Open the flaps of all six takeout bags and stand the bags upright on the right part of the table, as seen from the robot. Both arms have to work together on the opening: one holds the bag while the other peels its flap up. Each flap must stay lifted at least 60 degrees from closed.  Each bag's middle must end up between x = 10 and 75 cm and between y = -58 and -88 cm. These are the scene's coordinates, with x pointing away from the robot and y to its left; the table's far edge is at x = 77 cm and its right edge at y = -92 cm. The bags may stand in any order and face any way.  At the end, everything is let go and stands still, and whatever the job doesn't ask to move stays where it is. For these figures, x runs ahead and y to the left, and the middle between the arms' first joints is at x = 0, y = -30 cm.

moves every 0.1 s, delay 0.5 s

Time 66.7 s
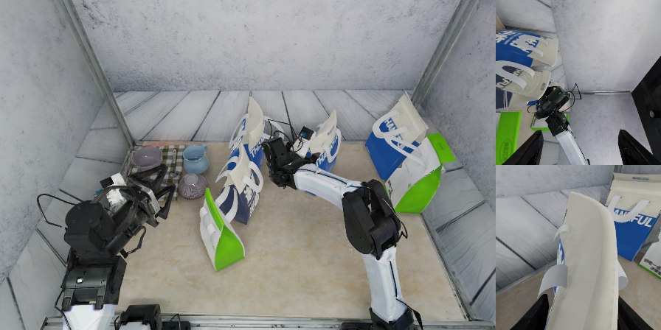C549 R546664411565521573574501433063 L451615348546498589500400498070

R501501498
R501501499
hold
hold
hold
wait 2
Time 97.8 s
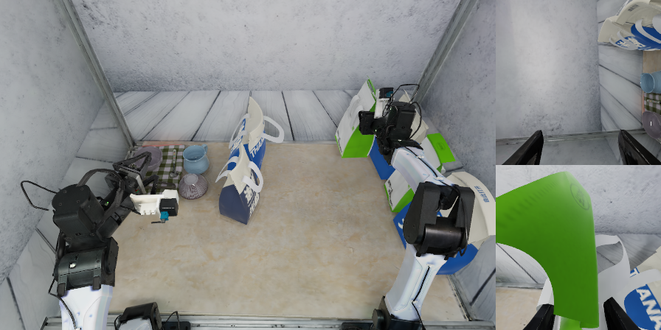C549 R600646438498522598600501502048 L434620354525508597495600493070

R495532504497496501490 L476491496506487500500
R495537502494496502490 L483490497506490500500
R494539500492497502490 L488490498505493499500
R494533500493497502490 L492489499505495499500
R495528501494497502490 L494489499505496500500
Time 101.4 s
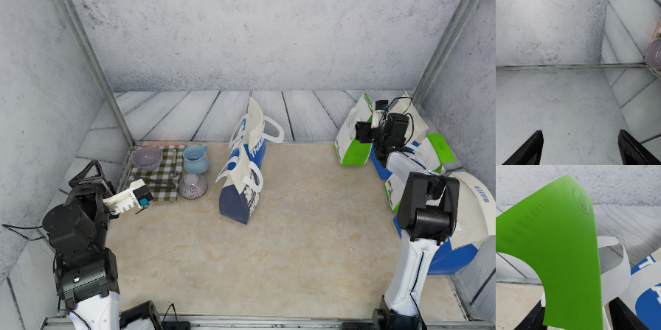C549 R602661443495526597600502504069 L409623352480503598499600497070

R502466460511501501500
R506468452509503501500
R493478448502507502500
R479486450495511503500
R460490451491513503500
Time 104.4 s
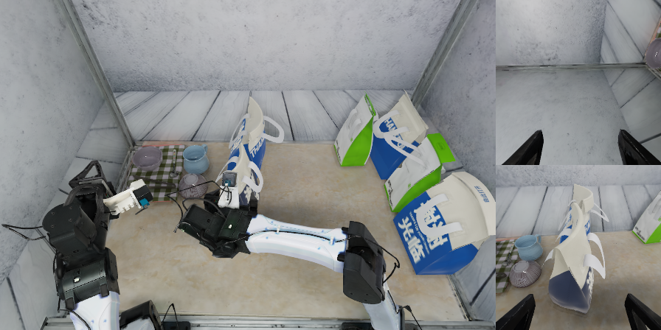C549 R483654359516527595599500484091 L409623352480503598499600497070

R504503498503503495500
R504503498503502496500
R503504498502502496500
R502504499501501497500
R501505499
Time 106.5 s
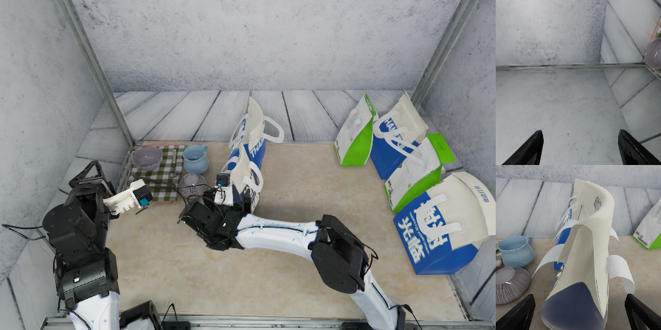C549 R485666374521521595598494479091 L409623352480503598499600497070

R498487503500497505500
R498486503500497505500
R498486503500497505500
R498486503500497505500
R499486502500497505500
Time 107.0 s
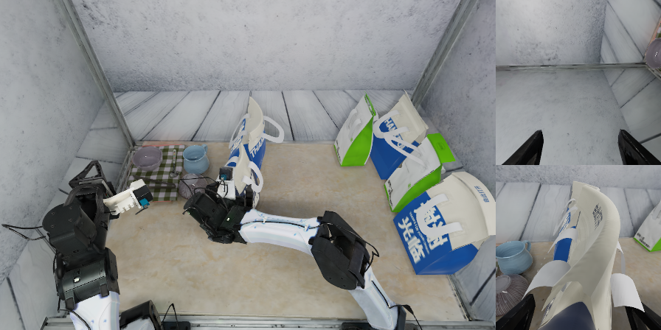C549 R485666376521520596598495480091 L409623352480503598499600497070

R500487502500498504500
R501492501
hold
R500503500
R500504500
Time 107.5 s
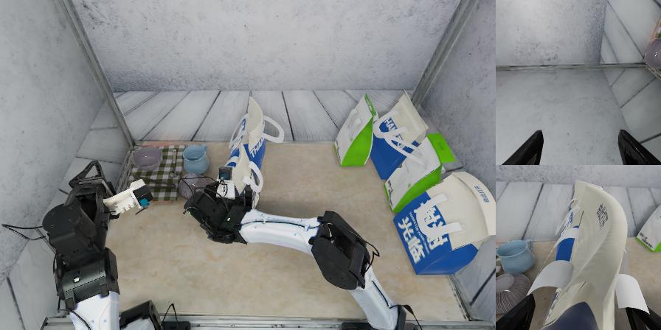C549 R484664376519521596598496482091 L409623352480503598499600497070

R500503500
R500503500
R500503500
R500503500
R500503500
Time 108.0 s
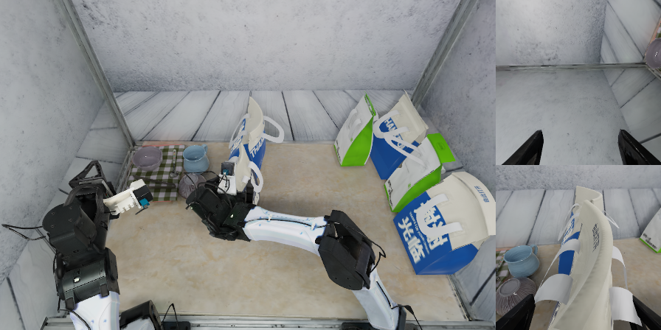C549 R484661377517521596599500483091 L409623352480503598499600497070

R500503500
R500503500
R500503500
R500503500
R500503500
R500502500
R500503500
R500502500
R500502500500501500480
R500502500500501500480
R500501500500500500480
R499500500501500501490
R499500500501500501486
R499500500501500501490
R499500500500500500460
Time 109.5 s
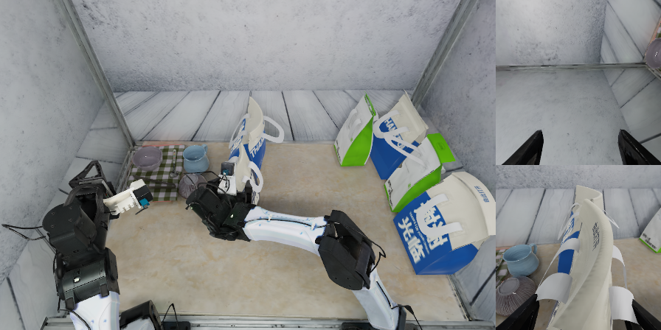C549 R485662376517522596598498483072 L409623352480503598499600497070

R499501500500500500460
R499502500500500500460
R499503500499500499460
R499503500499500499460
R499503500499500499460
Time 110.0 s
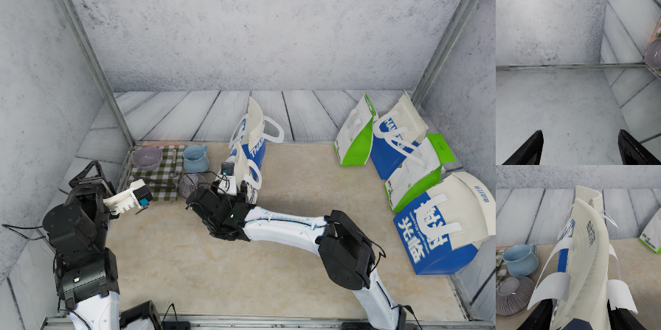C549 R485661376518521596598499482051 L409623352480503598499600497070

R500503500
R500503500
R500503500
R500503500
R500503500
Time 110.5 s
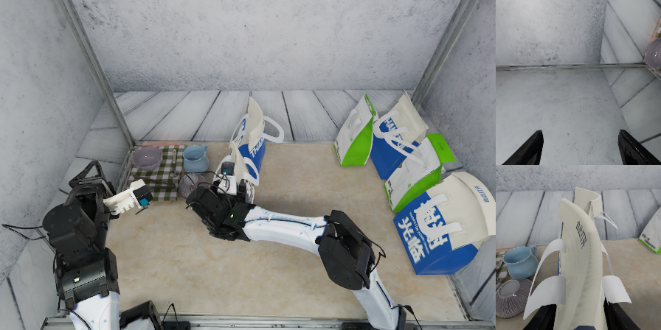C549 R485661377518521596598500482048 L409623352480503598499600497070

R500503499
R500503499
R500503500
R500502500
R500502500
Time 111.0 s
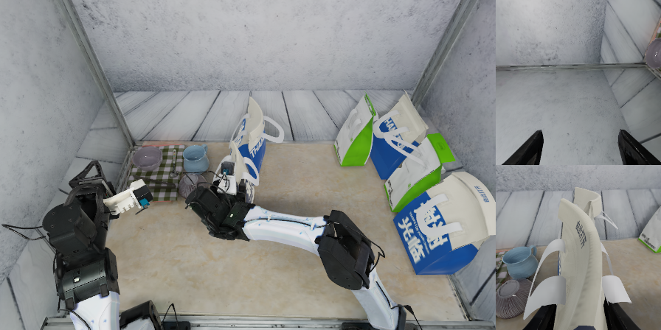C549 R485661377518521596598500481048 L409623352480503598499600497070

R499502499
R499502500
R500502500
hold
R499502500
R499502500
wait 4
R501497499499499498490 L503499501500502500500
R502493498498499497490 L505498501501504500500
R500483499498498497490 L522498507501515501500
R500473499498498497490 L539499513501526502500
R496455500501494501490 L557501521500538503500
R493438501505490507490 L569503527499545504500
R502421495508478510490 L574505530499548504500
R513401488510468514490 L576503528500547504500
R528400484512462516490 L573497524502544504500
R531403485514461519490 L570491521504542504500
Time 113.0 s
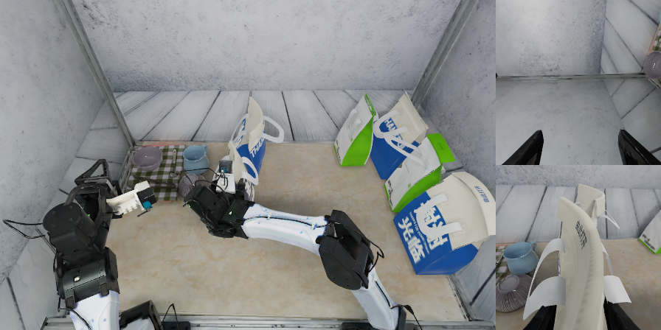C549 R483660376516525596599493486048 L417623355498503600498600497070

R531431488514462517490 L570487520506542503500
R528459489513463513490 L572488519506543502500
R524476494512467510490 L574490519506543501500
R523478497512470510490 L573494520505543500500
R520468503513477512490 L568498519505540499500
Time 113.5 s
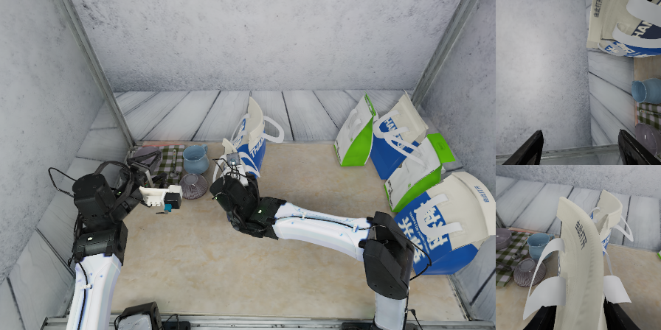C549 R492647373482529594598495521048 L446632369553513584494599488070

R520460506514482512490 L563500518504537498500
R514456506514489511490 L552500515503531498500
R512458504513494509490 L544498513503526498500
R507458500512497508490 L531497510503518498500
R506458499512499508490 L522497508502513498500
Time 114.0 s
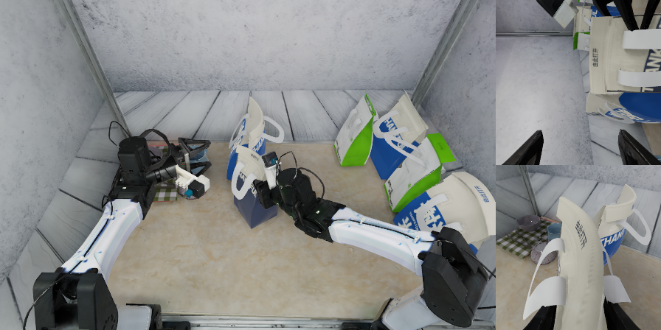C549 R509656375451534580585499552048 L475635380588513545489599492070

R504456499513500508490 L511498504501508499500
R505456500513501508490 L505496502501505499500
R505456500513501508490 L502496500500503499500
R505456500513501508490 L502497500
R505456500513501508490 L502497500
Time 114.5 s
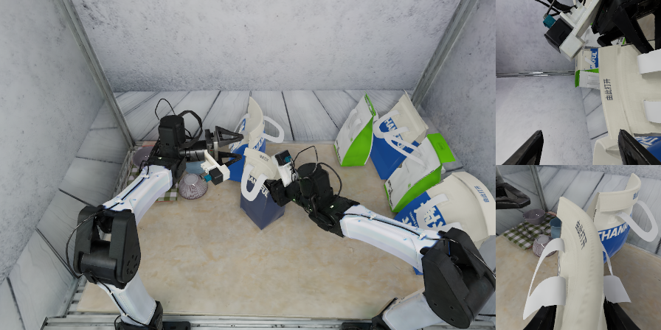C549 R514658378444535575581501559048 L493638387598511518489599497070

R504458500512501508490 L502498500
R502464501511501507490 L501498500
R501477502507501505490
R500490503504501502490
R500498502
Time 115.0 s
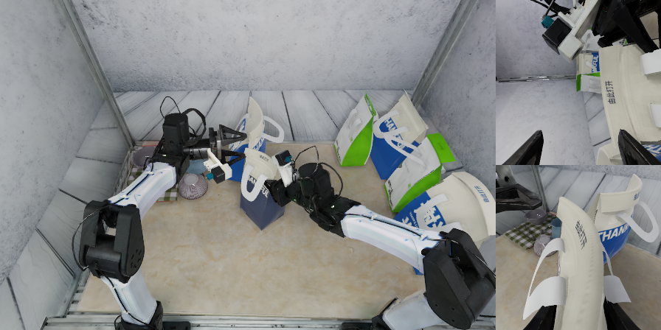C549 R514657377444533576581501559048 L494637387598510516490599498070

hold
R500502501
R500503501
R500503501
R500503501
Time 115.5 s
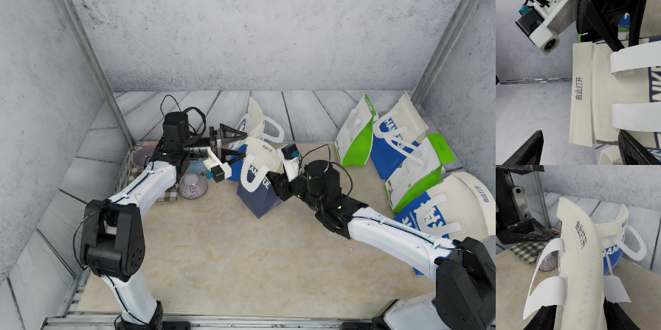C549 R515647377442522579581500559048 L494636387599510514490600498070

R500502501
R500502501
R500502501
R500502501
R500502500
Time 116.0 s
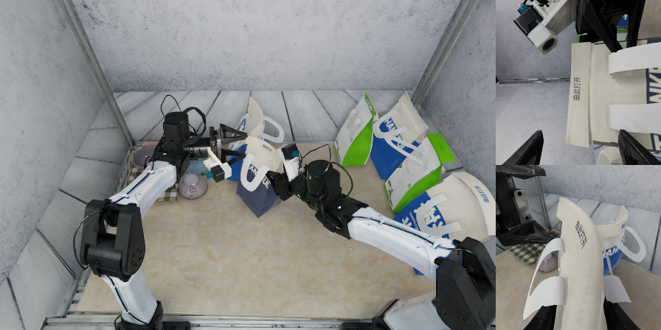C549 R515647377442522579581500559048 L494637387599510514490600497070

R500502500
R500502500
R500502500
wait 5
L502496504500493500500
L505493507500486500500
L510492511501487500500
L512491512501490500500
L508484511502494500500
L505479511503495500500
R498501499 L502476508501496500500
R498501498 L501479505
R498502498 L499477502
